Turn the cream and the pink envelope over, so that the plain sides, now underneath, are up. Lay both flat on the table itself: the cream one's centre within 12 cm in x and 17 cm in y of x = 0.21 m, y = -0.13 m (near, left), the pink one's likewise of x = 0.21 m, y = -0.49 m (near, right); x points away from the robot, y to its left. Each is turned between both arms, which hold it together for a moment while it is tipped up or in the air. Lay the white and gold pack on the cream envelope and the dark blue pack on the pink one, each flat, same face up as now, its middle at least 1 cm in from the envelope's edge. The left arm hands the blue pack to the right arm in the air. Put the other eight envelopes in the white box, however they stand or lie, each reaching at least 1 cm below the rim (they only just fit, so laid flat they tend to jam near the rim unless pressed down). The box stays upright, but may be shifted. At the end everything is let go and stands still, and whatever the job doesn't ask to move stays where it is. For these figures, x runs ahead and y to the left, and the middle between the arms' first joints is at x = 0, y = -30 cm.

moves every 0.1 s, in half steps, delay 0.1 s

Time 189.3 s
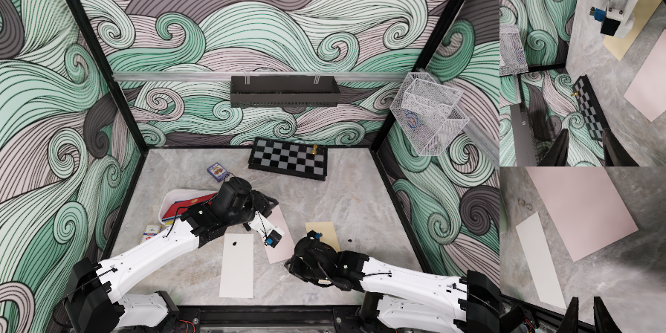C549 R534705322455583532580553473014 L520660349572552545455585472035

R567500509476494493500 L544560475500508500500
R565500508476492496491 L549566478500508500500
R562496508477492497492 L552566484500506497500
R560498510477492497500 L552562487500506497500
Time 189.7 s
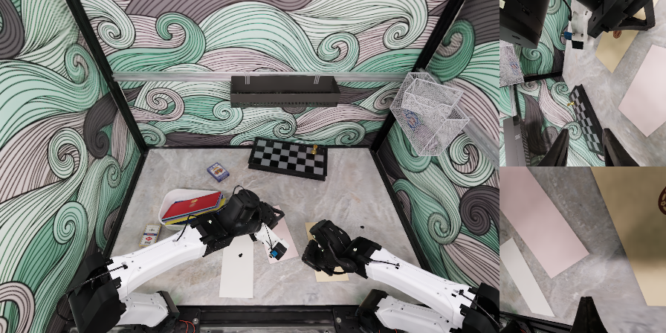C549 R550706328465590524580543458000 L526671343574554540452584475035

R558502512477490497500 L552560487501506496500
R560506513477492497500 L554556485501506496500
R558506515479492499500 L552556484501506496500
R557510516480492500500 L552558484501506496500
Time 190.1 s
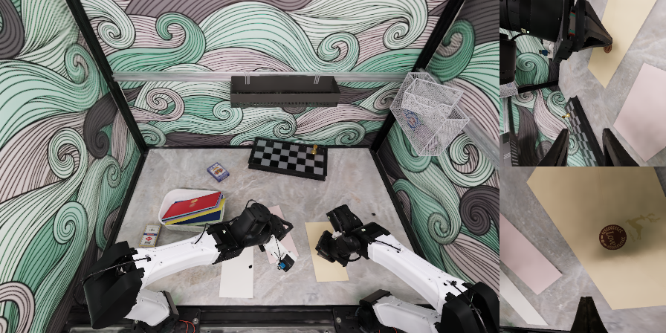C549 R562707332472595517580532449000 L533680339576554536451584477035

R557512519480494500500 L552560484501506496500
R555516520483494500500 L552562484501506496500
R554518525483496500500 L552562484501508496500
R556520526484496499500 L551560482501508496500
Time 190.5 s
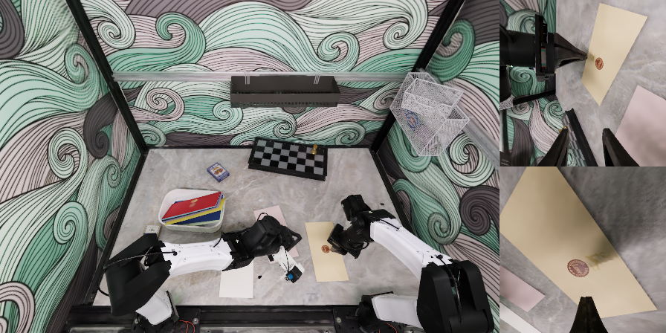C549 R575710337478597507578522441000 L541690335578554532450584479035

R551522525486498500500 L548554485501506496500
R536516518492496500500 L537540488
R516508507497492503500 L531534491500504497500
R499500501500490506500 L528530494
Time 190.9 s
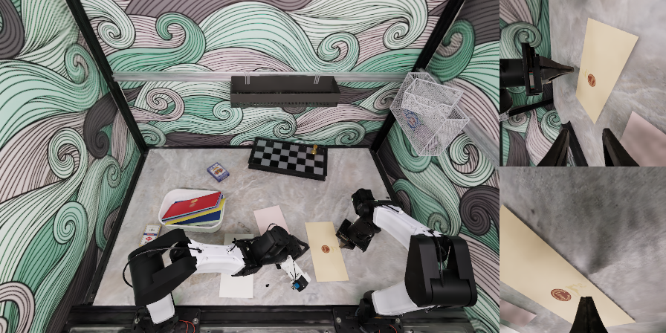C549 R584714341481598500576515437000 L547699332579554529450584482035

R493498499500492506500 L525534494500504497500
R492498500500494506500 L524532493
R492498500500494506500 L521524495
R490500499502494507500 L520522497
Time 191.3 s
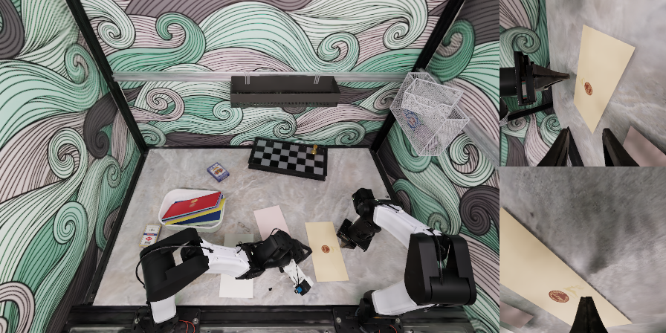C549 R584714342481598500578514439000 L550703330580553527450585483035

R490500499502496507500 L518522498499502499500
R493500499500498506500 L517522497
R493500499 L517522497
R496500499 L517516497
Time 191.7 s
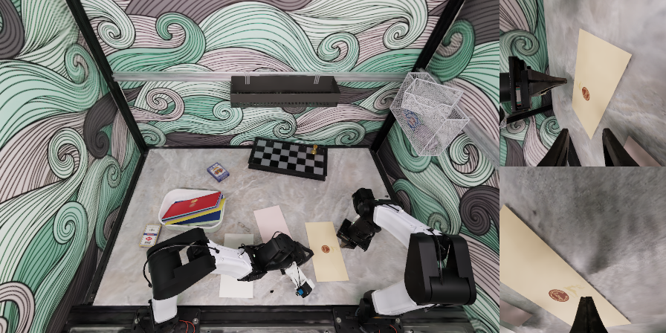C549 R584714342481598499579515440000 L551705329581553527450585484035

L514512500
L513508504
L511506505
L510506504
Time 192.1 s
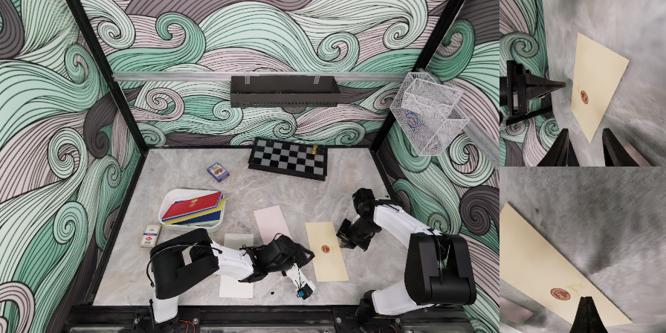C549 R583714342479598500578517440000 L552706328581552526450585484035

L510506504
L509506503
L506502503
hold
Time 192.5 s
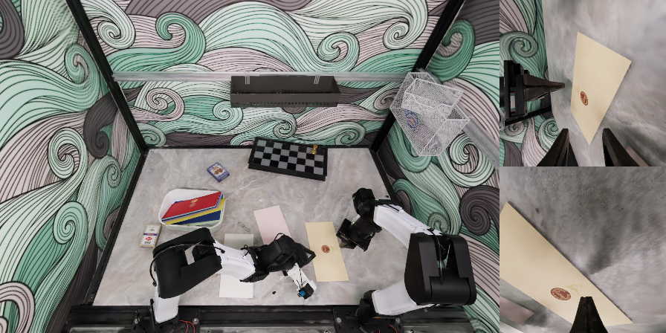C549 R583714342479598500578517440000 L553707329581553526450585483035

hold
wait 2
R500510497 L507514501
R500516497 L513524501
R500520497 L516532501
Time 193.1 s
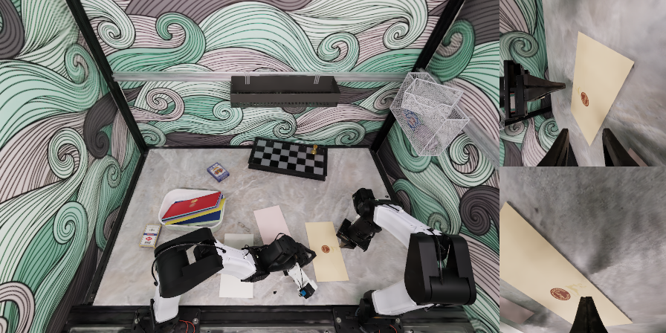C549 R583715341479598498578516440000 L554709329581552526450585483035

R501518501 L514526500
R502514507 L513516501
R502512507 L511508503
R502510507 L509504503
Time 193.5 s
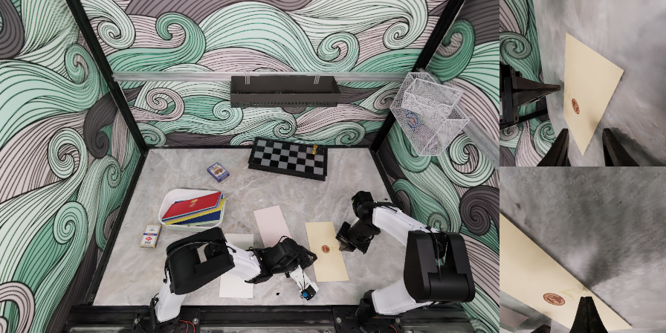C549 R583717340479598498578515440000 L556713329581553526450585483035

R502512507 L504508501
R502516507 L503510500
R502520507 L501514499
R500514506 L499512499
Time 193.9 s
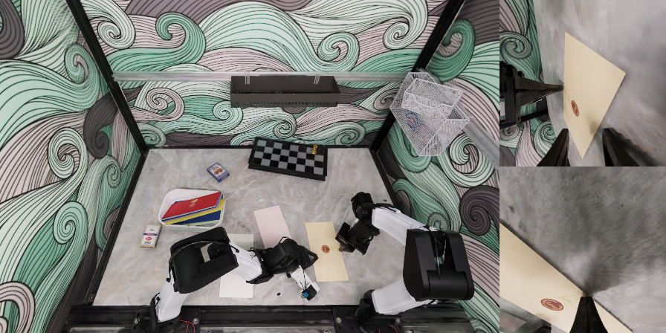C549 R583719340479598498578515439000 L557715329581553526450585483035

R500508508 L499506499
R500508506
R500508506 L499504499
R500508506 L496504499
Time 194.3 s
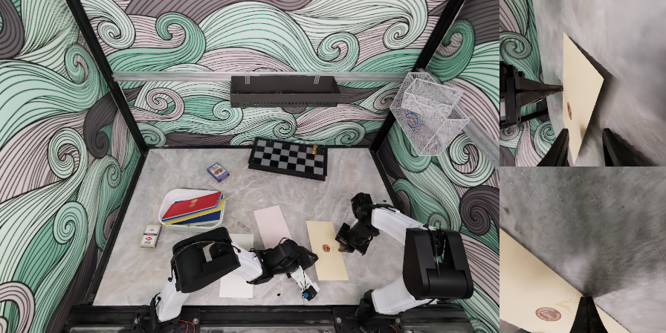C549 R584719340479598498578516439000 L557715330581552527451585483035

R499508504 L496504499
R500506503 L496504499
R500506503 L496506499
R500506503 L496506499
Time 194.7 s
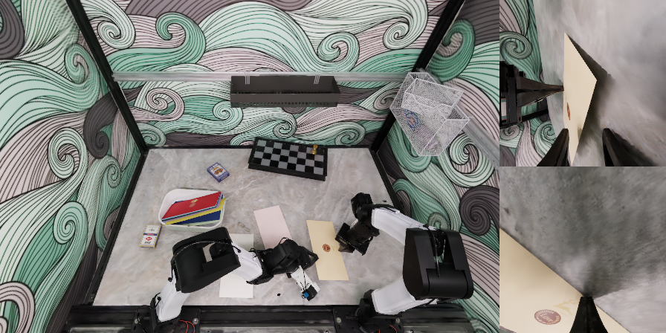C549 R584719340479598498578516439000 L557715330581552527451586484035

R500506503 L496506499
R500506503 L497506497
R500506503 L496506499
R500506503 L496506499
R500506503 L497504497
R500506503
R500506503
R500506503 L511496500
R500506503 L524490501
R500506503 L537490502
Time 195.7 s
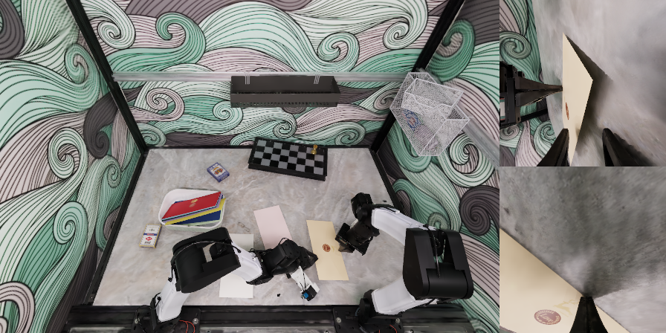C549 R584719340479598498578516439000 L557715329581552527450585484035

R500506503 L544490504
R500506503 L538490504501500501500
R500506503 L530492504
R500506503 L520484503507502504495
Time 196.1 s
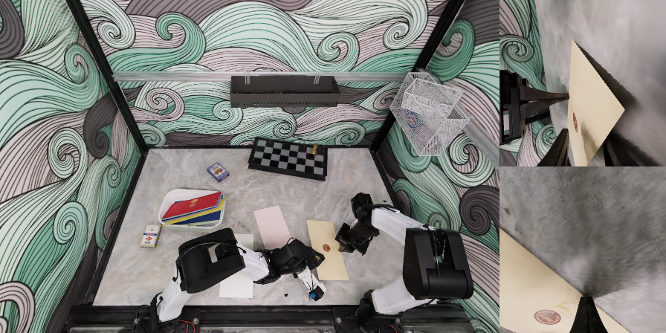C549 R583719340479598498578516439000 L563714329581552526451586484035

R500506503 L516476504510502504495
R500500503 L513466501516504504481
R500494503 L513456501518506504484
R511466503 L511454503518506501476
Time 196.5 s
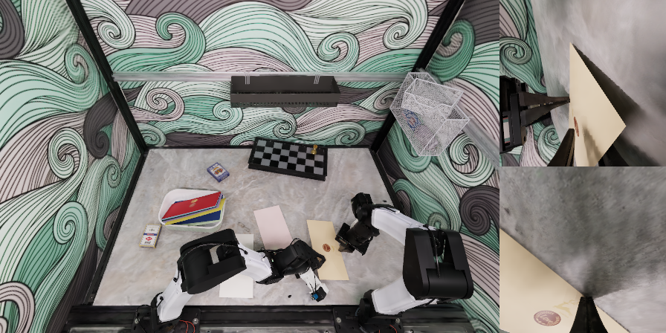C549 R583719340479598498578516439000 L564715329580554527448584487019

R523438503 L511446505518504498484
R526428505 L507450507516504498493
R523410505506488511517 L490498502507502510500
R516402501506476523517 L493494502504502507500
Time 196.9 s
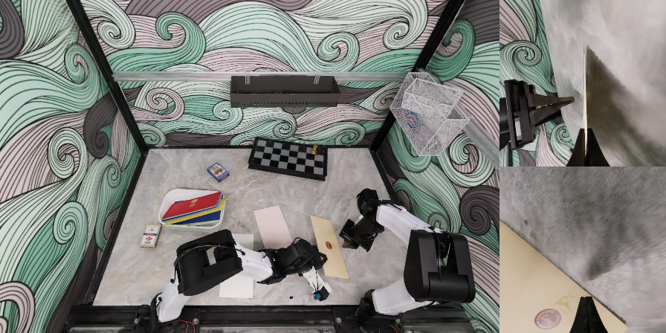C549 R587712343478598500577518439004 L566709329582550529449586495001

R507420496503476523513 L496492501
R493446490502480518500 L483464503503490503499
R484470482497486511500 L470436507501478501499
R487478485497492509500 L462412508500470500499
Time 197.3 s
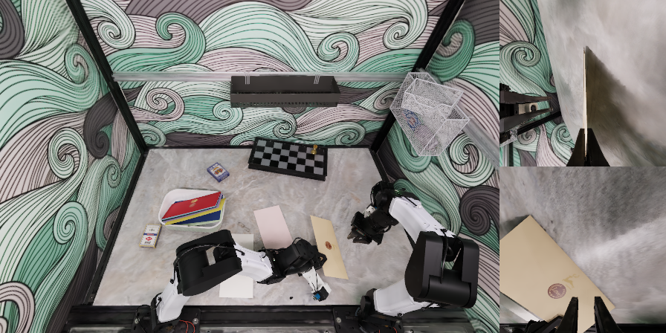C549 R590705344471596501580524445017 L565709329580551531448585495001

R491480492500494506500 L473418510500474494499
R473476505503490511517 L461424520500472494499
R456472516506484517517 L444440529499468496499
R444472526507482524509 L427438532497464497499
